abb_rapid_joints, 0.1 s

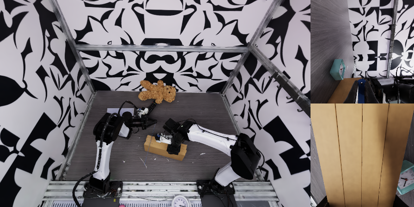R joints 47 91 63 -54 -4 -26, 199 -72 83, 4 16 -99, 96 -28 -1, 65. L joints -18 128 52 82 68 -91, 366 22 109, 6 -100 1, -5 1 100, 12. Camera -123 53 885, 64 -4 -77, -2 -100 3
T_ROB_R: MoveAbsJ [47.2,90.5,63.2,-53.9,-4.3,-26.1], vmax, fine, tool0;
T_ROB_R: g_MoveTo 64.9;
T_ROB_L: MoveAbsJ [-18.1,127.8,51.7,81.6,68.3,-90.9], vmax, fine, tool0;
T_ROB_L: g_MoveTo 11.6;

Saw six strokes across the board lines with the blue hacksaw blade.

T_ROB_R: MoveAbsJ [47.6,91.0,63.3,-53.8,-3.8,-25.6], vmax, fine, tool0;
T_ROB_R: g_MoveTo 50.4;
T_ROB_L: MoveAbsJ [-18.1,132.9,62.9,72.4,67.9,-89.4], vmax, fine, tool0;
T_ROB_L: g_MoveTo 0.0;
